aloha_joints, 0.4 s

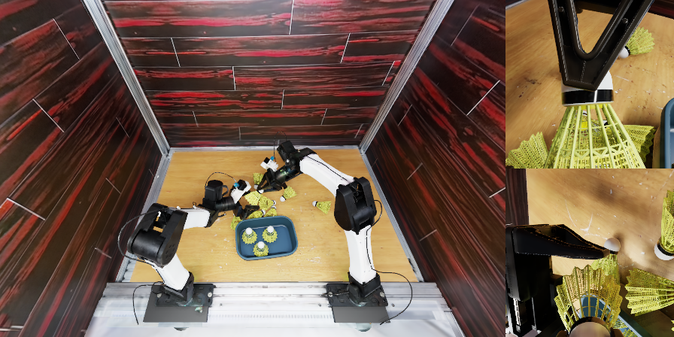R joints 26 124 107 -56 -50 20, 361 21 161, -19 76 -62, 17 -60 -78, 23. L joints -19 97 37 31 44 15, 334 63 119, 35 -87 -35, -90 -41 11, 86. Camera -118 45 884, 63 2 -77, 0 -100 -2
[-0.337, 1.686, 0.645, 0.533, 0.774, 0.264, 0.97, 0.458, 2.159, 1.863, -0.981, -0.868, 0.349, 0.27]

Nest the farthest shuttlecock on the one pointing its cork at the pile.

[-0.326, 1.661, 0.999, -0.250, 0.519, 0.074, 0.89, 0.425, 1.817, 1.581, -1.109, -0.540, 0.185, 0.20]
